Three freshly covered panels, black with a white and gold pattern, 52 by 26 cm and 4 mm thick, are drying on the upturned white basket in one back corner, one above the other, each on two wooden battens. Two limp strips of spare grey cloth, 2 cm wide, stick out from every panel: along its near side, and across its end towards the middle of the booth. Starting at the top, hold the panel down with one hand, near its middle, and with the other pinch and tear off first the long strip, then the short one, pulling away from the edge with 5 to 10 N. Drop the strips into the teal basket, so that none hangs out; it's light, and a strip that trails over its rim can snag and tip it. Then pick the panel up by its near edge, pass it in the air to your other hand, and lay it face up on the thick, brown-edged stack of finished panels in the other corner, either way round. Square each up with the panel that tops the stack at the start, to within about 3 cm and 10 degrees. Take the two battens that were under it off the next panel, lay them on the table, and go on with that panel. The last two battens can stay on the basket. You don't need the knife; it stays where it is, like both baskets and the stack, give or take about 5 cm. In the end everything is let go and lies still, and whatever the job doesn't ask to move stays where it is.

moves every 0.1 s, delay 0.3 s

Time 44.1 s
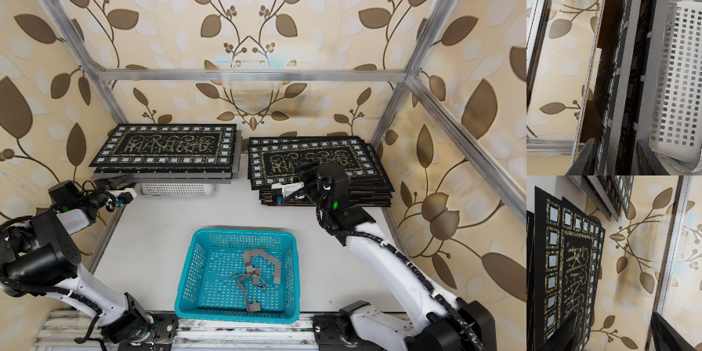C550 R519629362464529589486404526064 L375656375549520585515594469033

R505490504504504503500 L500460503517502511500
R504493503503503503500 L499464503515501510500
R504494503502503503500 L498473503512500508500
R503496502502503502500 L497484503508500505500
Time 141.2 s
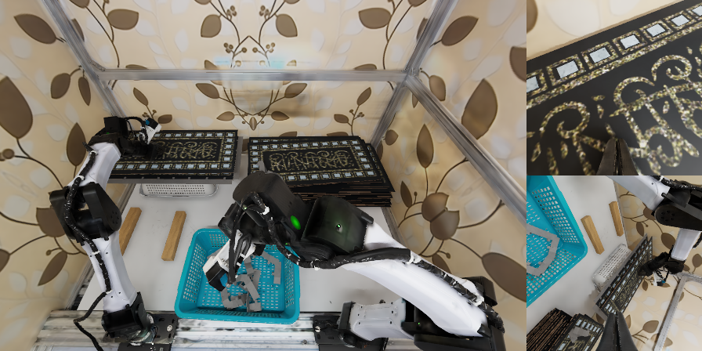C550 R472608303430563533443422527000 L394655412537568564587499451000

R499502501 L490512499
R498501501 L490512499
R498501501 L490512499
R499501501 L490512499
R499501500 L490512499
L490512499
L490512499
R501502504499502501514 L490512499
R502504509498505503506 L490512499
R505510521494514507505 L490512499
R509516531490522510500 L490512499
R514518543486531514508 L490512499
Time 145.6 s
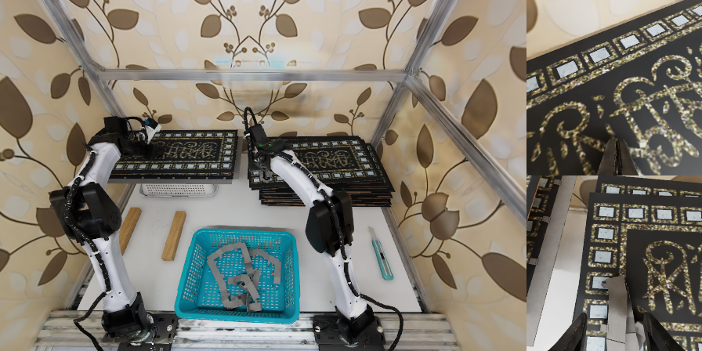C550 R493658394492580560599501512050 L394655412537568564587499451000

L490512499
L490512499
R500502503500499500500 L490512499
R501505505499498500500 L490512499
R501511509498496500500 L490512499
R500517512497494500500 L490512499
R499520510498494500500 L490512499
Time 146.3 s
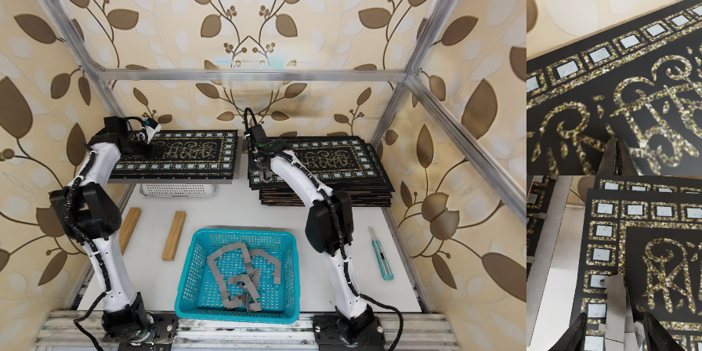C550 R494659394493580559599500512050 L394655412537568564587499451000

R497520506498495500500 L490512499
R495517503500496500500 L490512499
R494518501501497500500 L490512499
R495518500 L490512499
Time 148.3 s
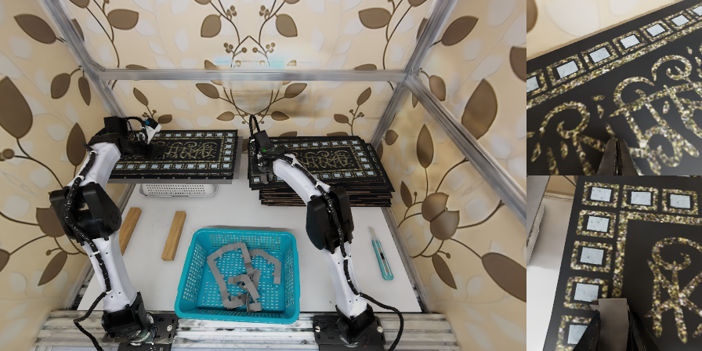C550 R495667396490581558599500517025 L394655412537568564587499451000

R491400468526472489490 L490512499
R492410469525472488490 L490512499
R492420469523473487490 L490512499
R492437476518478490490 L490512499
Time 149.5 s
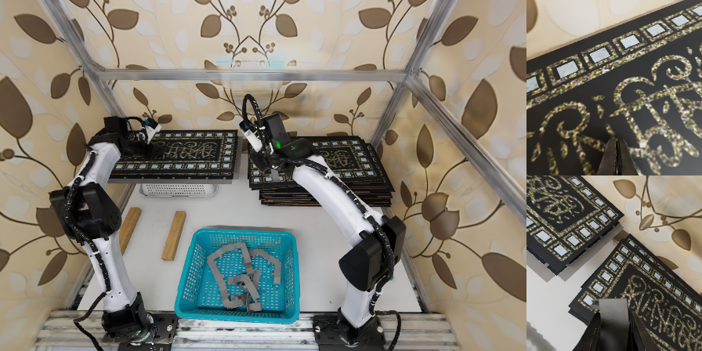C550 R493626378473563573575466557025 L394655412537568564587499451000

R498479496504499503490 L490512499
R499486498503500502490 L490512499
R500495500 L490513499
R500502501 L490512499
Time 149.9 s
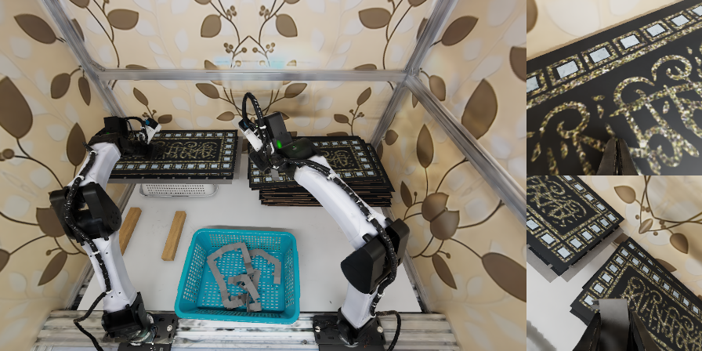C550 R492622377471561574575466557025 L394655412537568564587499451000

R500503501 L490512499
R500503501 L490512499
R500503502 L490512499
R499503501 L490512499
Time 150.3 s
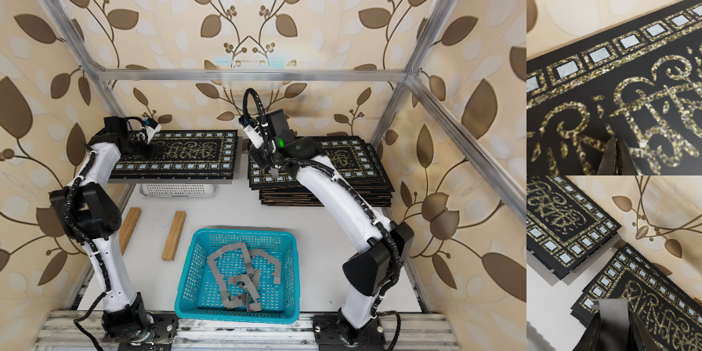C550 R492619376470559575575466556025 L394655412537568564587499451000

R499503501 L490512499
R499503501 L490512499
R499503501 L490512499
R500503501 L490512499
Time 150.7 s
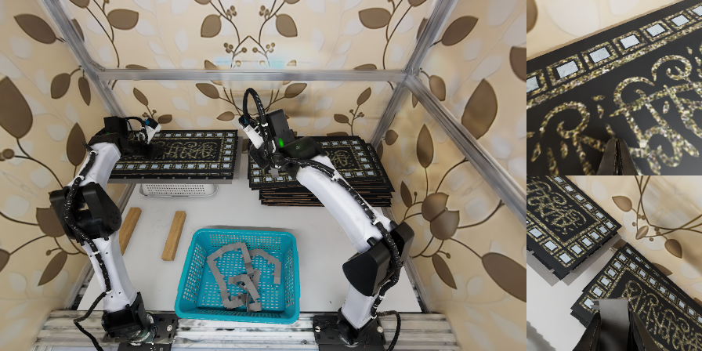C550 R492619376470559575575466556025 L394655412537568564587499451000

R499503501 L490512499
R499503501 L490512499
R500503501 L490512499
R499503501 L490512499
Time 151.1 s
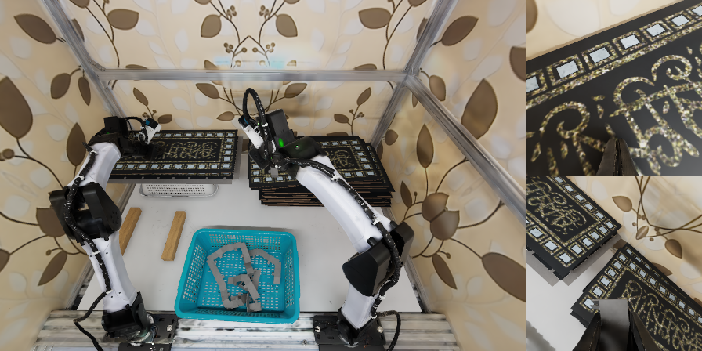C550 R492619376470559575575466557025 L394655412537568564587499451000

R499503501 L490512499
R500503501 L490512499
R500503501 L490512499
R500503501 L490512499
R500503501 L490512499
R500502501 L490512499
L490512499
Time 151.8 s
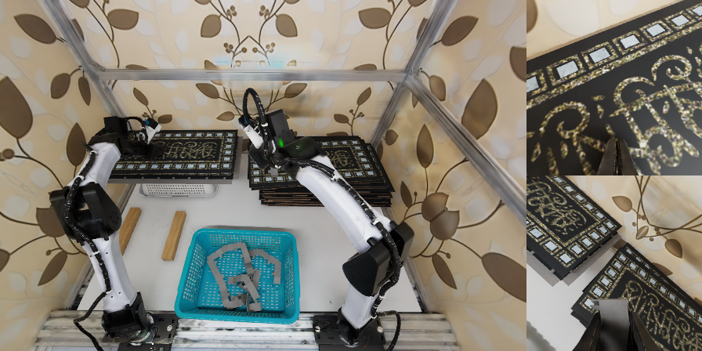C550 R492619376470559575575466556025 L394655412537568564587499451000

L490512499
L490512499
L490512499
L490512499
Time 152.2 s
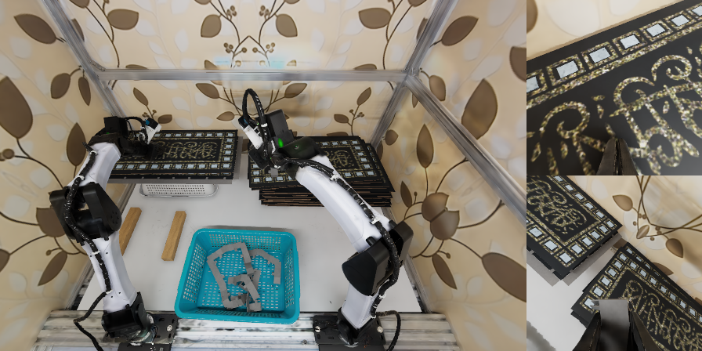C550 R492620376470559575575466557025 L394655412537568564587499451000

L490512499
L490512499
L490513499
L490512499
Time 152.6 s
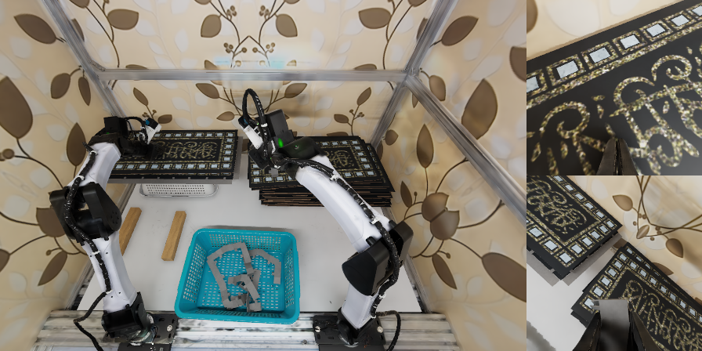C550 R492620376470559575575466557025 L394655412537568564587499451000

L490512499
L490512499
L490512499
L490512499
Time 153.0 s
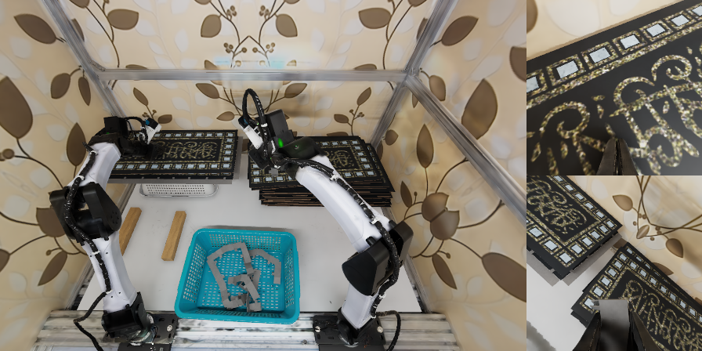C550 R492620376470559575575466557025 L394655412537568564587499451000

L490512499
R499501494500498500490 L490508499
R498501488500497499490 L490504498
R496502469499492498490 L489492495499498502500
R494496451500488498490 L489481493500499502500
R491488432501483498490 L487472486505502507514
R489482422502480499490 L484463482513504511507
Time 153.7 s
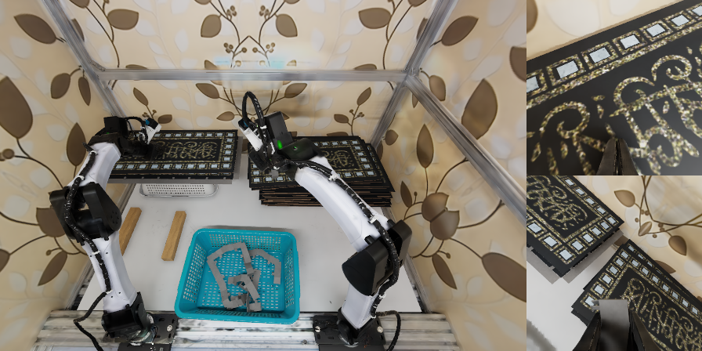C550 R492623376471561573574466558025 L394655411537568563587499451000

R489486419501479498490 L480460475525509519506
R490495418499478496490 L475456470534512525500
R492503419497479494490 L469453472543515530508
R493507418496479493490 L467450478549518533506
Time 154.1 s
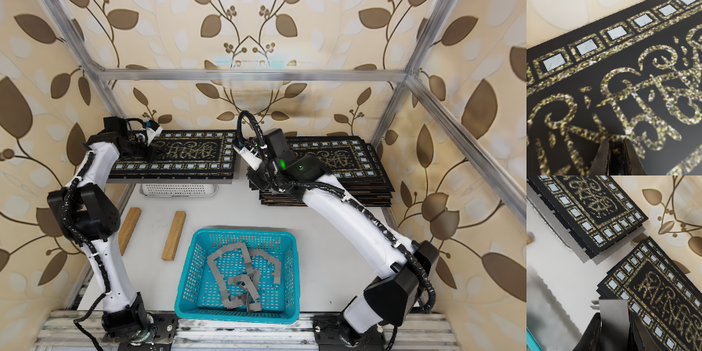C550 R488623356461563568564465569025 L395655406538570560584500446008

R495508418496479492490 L467447480553520535509
R497508418496480492490 L468445479554520536506
R500515427496482492490 L469444477555520537509
R502522437496484491490 L471443475555521538506
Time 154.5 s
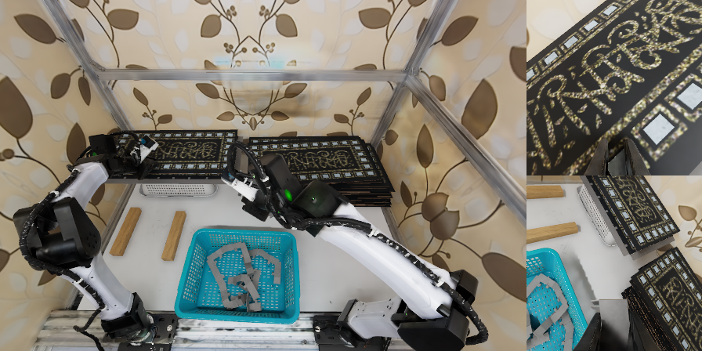C550 R483623331449565556545464582025 L392654392537561570572529437014

R506538458495488489490 L473443473556521538509
R507549473495491488490 L476441471556521539506
R508560486496493487490 L481435477557521537507
R505561491497492489490 L484432482557520537500
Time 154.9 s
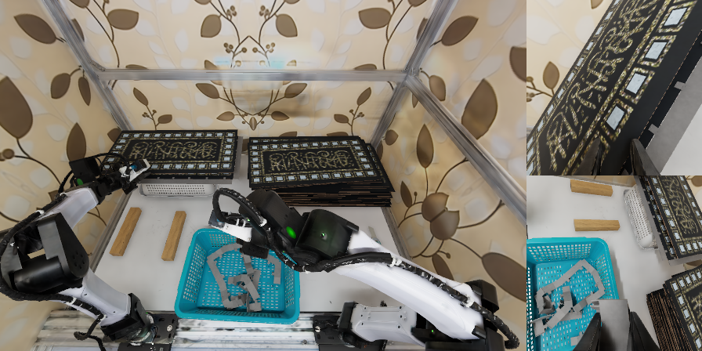C550 R480627308443571542524466591024 L386655381540544580548564440025

R501556495498492491490 L487447490549516532500
R498552497498491493490 L487465496540512526500
R496541499498493495490 L489476503532508521500
R496531499499494497490 L488478505527504518500
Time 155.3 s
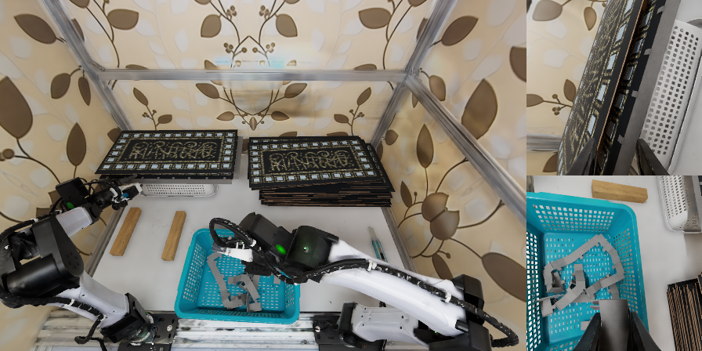C550 R483648304453581534513469594024 L380657373547528584526586457033

R497514500500496499514 L488466506525502517500
R498505501500497501509 L488458505524501516500
R500499502500498500525 L489454504523501514500
R503499502501498500516 L490455503521501513500
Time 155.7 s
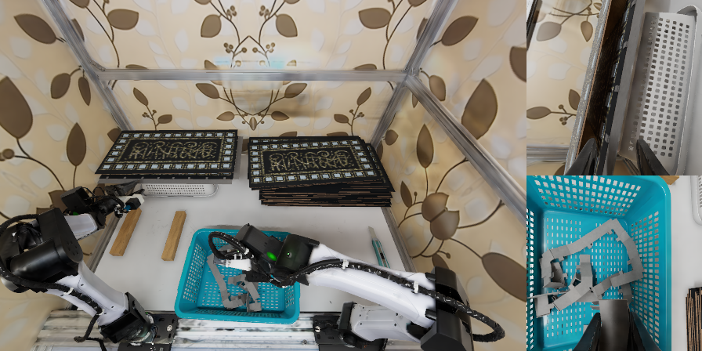C550 R482662302457586529505471595025 L380664373551521583517592466033

R511491512504498498519 L490456502520501512500
R518483522507499498510 L490457502519501512500
R529469539514499497506 L490457502519501512500
R537454549519499497500 L490457502518500512500
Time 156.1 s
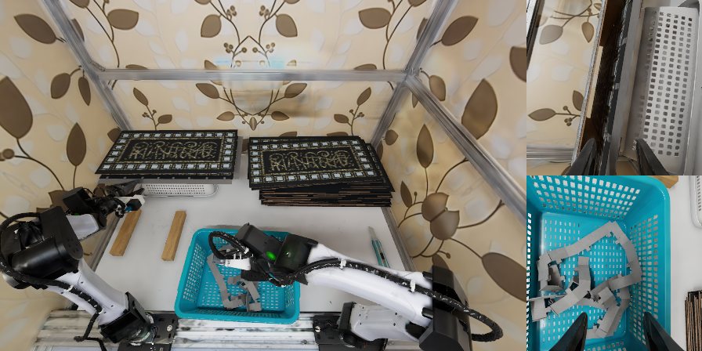C550 R481662304456585529504470595051 L379664374551519584514594469033

R543447559527498496500 L490459502518500511500
R547450563533497494500 L492461502516500511500
R549458566539497491500 L495466503514500510500
R547463569543496490500 L497475503511500507500
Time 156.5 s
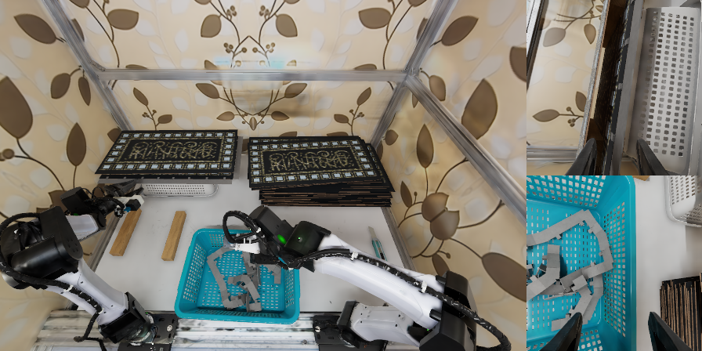C550 R489655317458581540507459591059 L379662374551517584513595472033

R547467571546497489500 L498487502507500505500
R545464574548497489500 L498496502503500502500
R538458570548496490505
R531453564547495492505 L499502501
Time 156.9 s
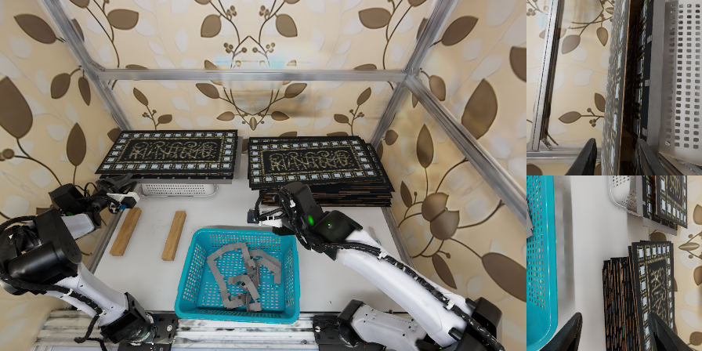C550 R506645338464565567505430571059 L377654374551511585506598484033

R517458548538494494500 L499503500
R509465533530494495500 L499504500
R500470516520494497500 L499504500
R497477506513495499500 L500504500
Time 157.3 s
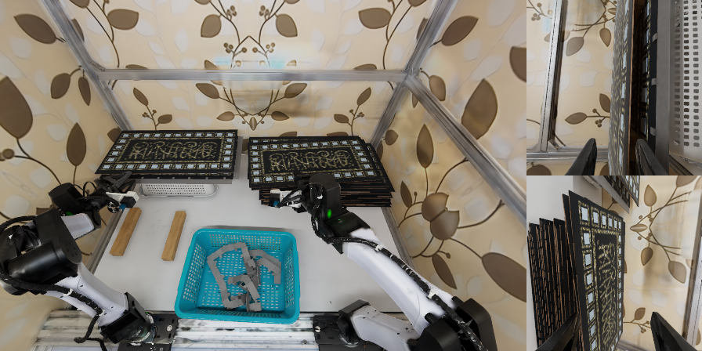C550 R521640360471538588498408539063 L377652374551510586504599486033

R496486500508497499500 L500504500
R499492500505498499500 L500504500
R500496499503499499500 L500504500
L500504500
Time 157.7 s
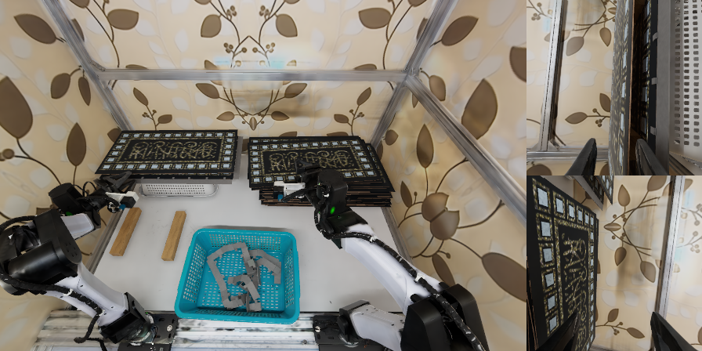C550 R522633366468522592495402521063 L377652374551510586504599486033

L500504500
L500504500
R501498499 L500503500
R501498499 L500502500
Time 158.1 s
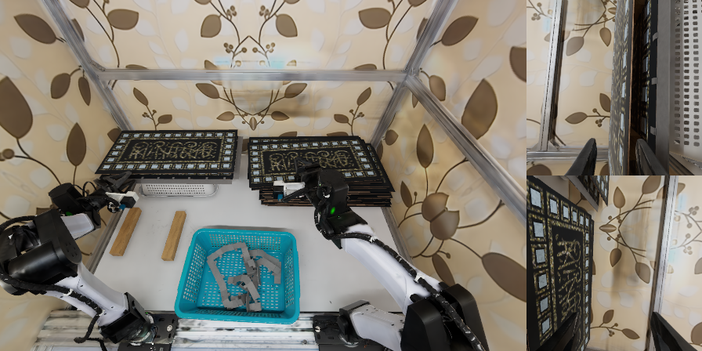C550 R522632366467520592494402519063 L377652374551510586504599486033

R501498499
R501498499
R501498500
R501497500
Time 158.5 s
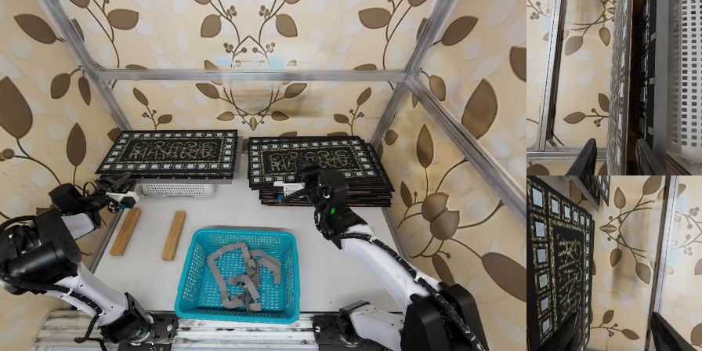C550 R522633366467520592493402519063 L377653374551510586504599486033

R500498500
R500498499
hold
hold
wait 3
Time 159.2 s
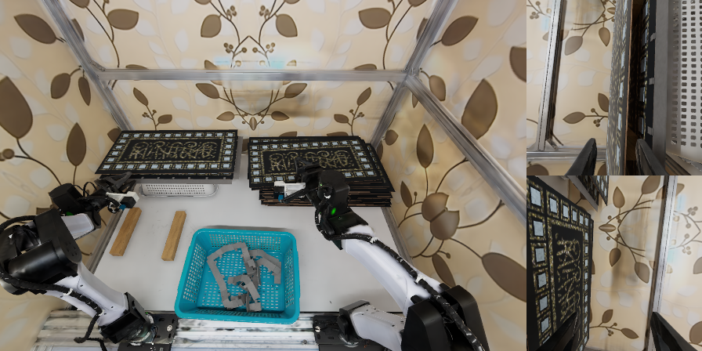C550 R522632366467519593494402518063 L377653374551510586505599485033

L501502507499496501500
L501504513499492502500
L502506521498488504500
L504508526497485505500
L504508527497482505500
L501509527497480506500
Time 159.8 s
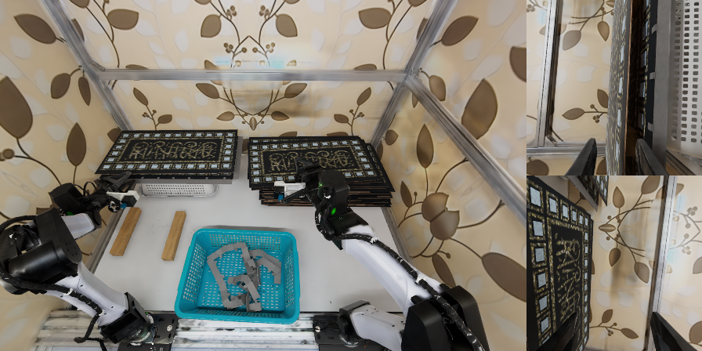C550 R522632366467519593494402518063 L376654376546512588504599485033

L498508522497481506500
L496506518498482505500
L494505511504487504483
L495503506510492503483
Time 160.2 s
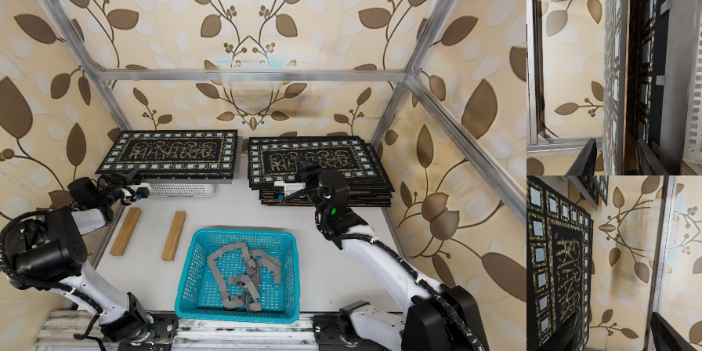C550 R522632366467519593494402518063 L379656384533517593501598482033

L497500503516496502474
L500495502520498502483
L500500500513498500495
L501504499506498500500
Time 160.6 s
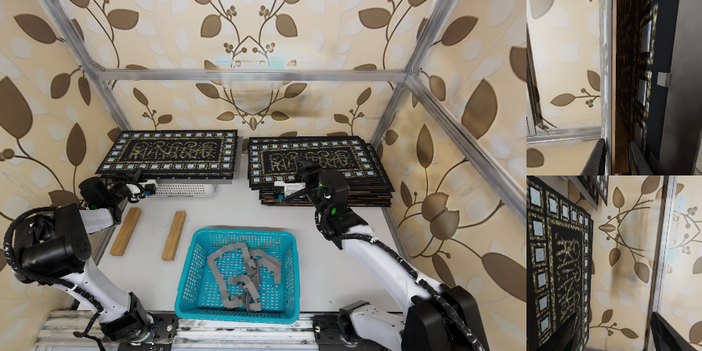C550 R522632366467519593494402518063 L378658387522514596499599485012

L501497499
L501494499
L501482498
L501470497
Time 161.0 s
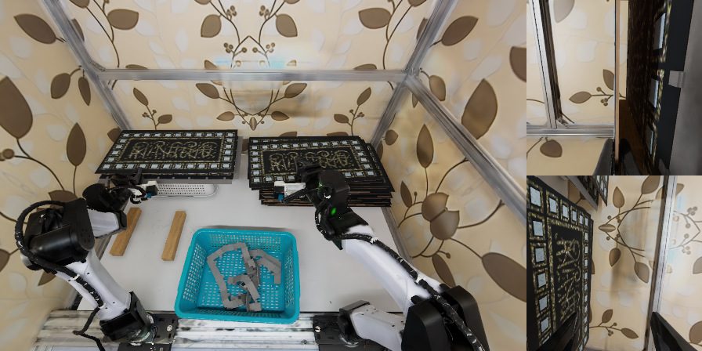C550 R522632366467519593494402518063 L378657388522502598499600498004

L510459495
L519453495
L540454494504498501497
L558456493507499502497
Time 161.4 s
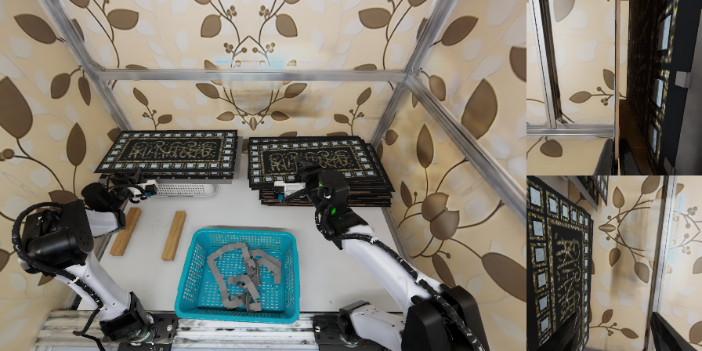C550 R522632366467519593494402518063 L378655387521504598500600496004

L575459492509499503497
L580460492510498503497
L578460492511495502497
L574461492512494501497
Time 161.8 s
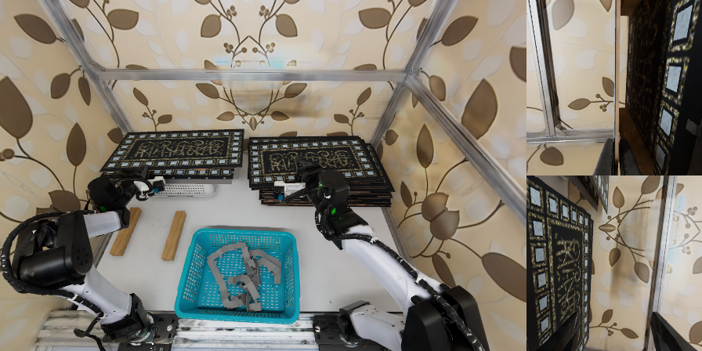C550 R522632366467519593494402518063 L391651386520510597500599489004

L571461492512492500497
L569460491513492499497
L570460491513492498497
L572458492512492497497
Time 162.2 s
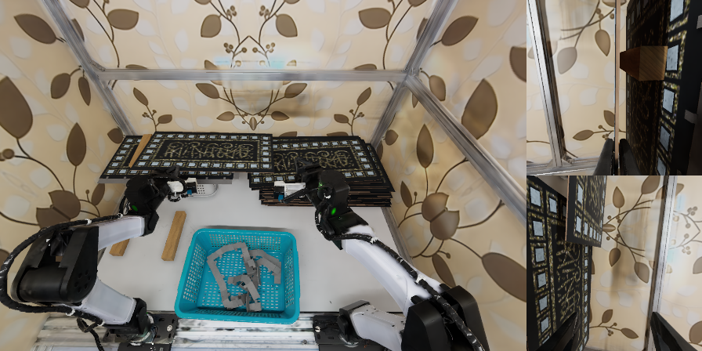C550 R522632366467519593494402518063 L420650383522513597496599488004

L566457496513492496497
L559455499513492494497
L537454501514491493497
L523452502514491492497
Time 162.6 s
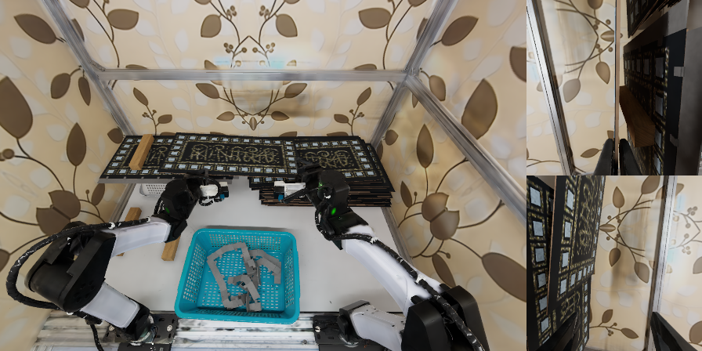C550 R522632366467519593494402518063 L447650379520514597491599487004

L508453503514493491497
L501454504514494491497
L498454504514496491497
L498454503514496491497
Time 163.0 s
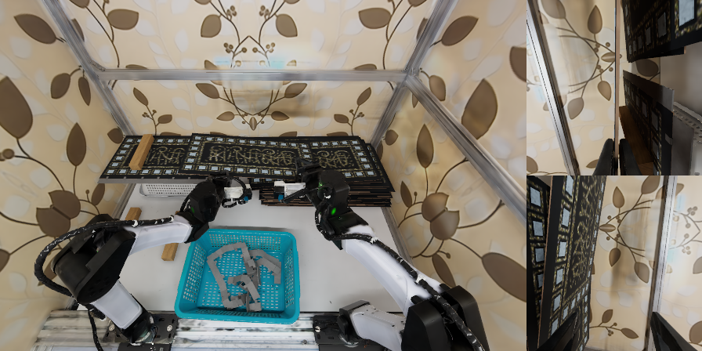C550 R522632366467519593494402518063 L462651378518515597488598487004

L499454503514497491497
L499454503514497491497
L500456503514497491497
L501459502513499491497
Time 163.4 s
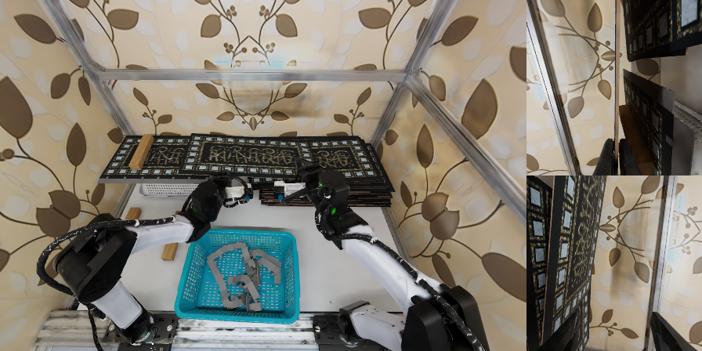C550 R522632366467519593494402518063 L462650378516515598488598487004

L501464500512500491497
L502469499510501492497
L502473499509501493497
L502477499507501494497
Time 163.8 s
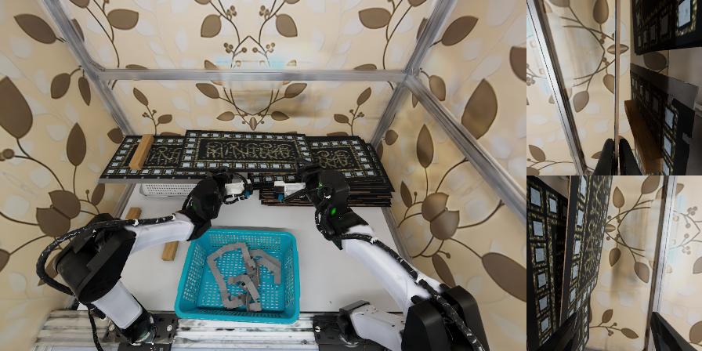C550 R522632366467519593494402518063 L461647379512511599489599490004

L501481498506501495497
L501485498504501496497
L501491498503501497497
L501497499
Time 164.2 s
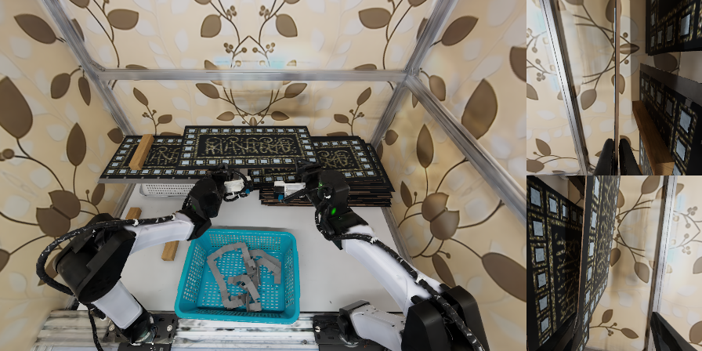C550 R522632366467519593494402518063 L461642380512505599493600495004

L501503500
L501506500
L501506500
L501506500
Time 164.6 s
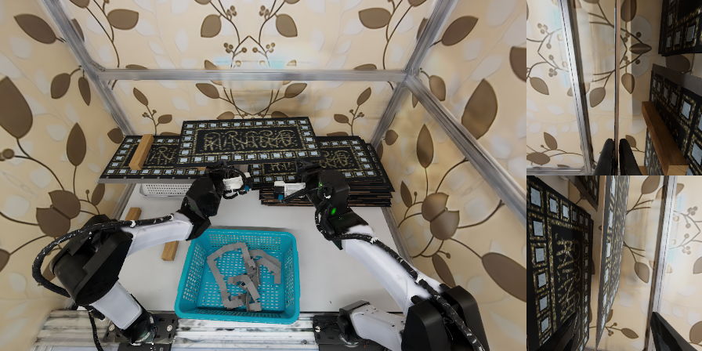C550 R522632366467519593494402518063 L461638379513500599496600500004

L501506500
L501506500
L501506500
L501506500
L501506500
R499502504501500501500 L501506500
R498504508503500502500 L501506500
R495509518507499504500 L501506500
R493512526512499506500 L500506500
R492509532515498508490 L500505500
